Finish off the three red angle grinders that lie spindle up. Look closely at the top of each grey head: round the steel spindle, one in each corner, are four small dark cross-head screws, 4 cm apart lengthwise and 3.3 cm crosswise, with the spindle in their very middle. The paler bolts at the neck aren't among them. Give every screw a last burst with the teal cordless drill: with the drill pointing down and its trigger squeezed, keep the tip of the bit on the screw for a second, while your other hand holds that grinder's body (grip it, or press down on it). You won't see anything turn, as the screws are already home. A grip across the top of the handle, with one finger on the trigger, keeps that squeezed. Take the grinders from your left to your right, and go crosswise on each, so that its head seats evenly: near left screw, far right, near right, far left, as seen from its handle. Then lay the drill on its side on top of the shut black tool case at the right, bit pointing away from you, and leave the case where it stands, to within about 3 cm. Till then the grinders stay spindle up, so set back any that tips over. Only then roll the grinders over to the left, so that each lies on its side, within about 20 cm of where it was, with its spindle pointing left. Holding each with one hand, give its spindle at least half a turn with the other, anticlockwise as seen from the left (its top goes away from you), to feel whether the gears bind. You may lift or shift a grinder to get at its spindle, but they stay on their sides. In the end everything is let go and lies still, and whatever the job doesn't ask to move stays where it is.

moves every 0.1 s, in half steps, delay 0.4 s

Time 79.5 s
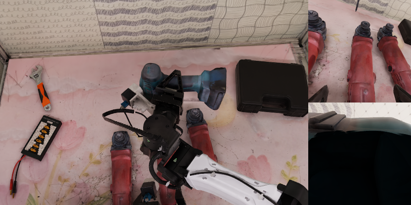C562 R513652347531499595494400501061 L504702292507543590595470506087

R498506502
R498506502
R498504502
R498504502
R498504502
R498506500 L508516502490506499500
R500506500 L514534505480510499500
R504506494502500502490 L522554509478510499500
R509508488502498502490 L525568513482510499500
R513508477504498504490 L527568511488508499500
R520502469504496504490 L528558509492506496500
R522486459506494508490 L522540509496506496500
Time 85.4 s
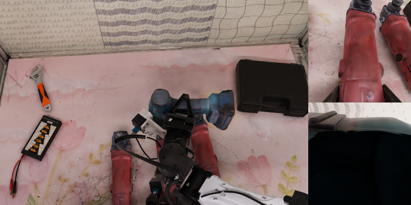C562 R518662337526500597494400501061 L509717295512550586595470504056

R502518500496502494490
R502516500496502494490
R502514500496502494490
R502510500498502496490
R502508500
R500504502
R500498502500502498490
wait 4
R496480496502500502490
R491462489506498506490
R491444484507496510490
R495428480511496515490
R499414478513496519490
R501398474515496523490
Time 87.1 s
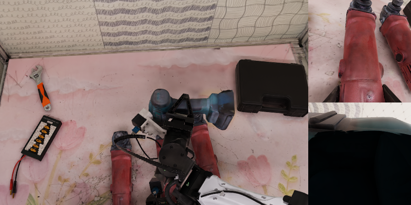C562 R518662337526500597494400501061 L509717295512550586595470504056

R507390472517496525490
R513386475517498527490
R517398483515500525490
R516412491513502521490
R518430503511504517490
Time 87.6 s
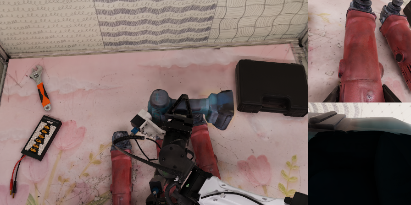C562 R518660336525499597495400500061 L509717295512550586595470504056

R521442511509506514490
R527452521509508513490
R533462530507512510490
R534476534506512506490
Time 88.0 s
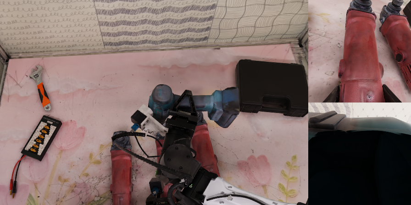C562 R518653335525497597500400497061 L509717295512550586595470504056

R530488534504512504490
R527498529502510502490
R521500523500508502490
R513490515502504504490
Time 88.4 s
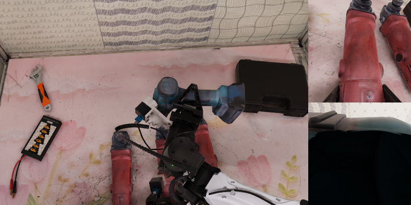C562 R522651338530496595502400495061 L509717295512550586595470504056

R510488509504502504490
R506490506504502504490
R504492506
R502496504502500502490
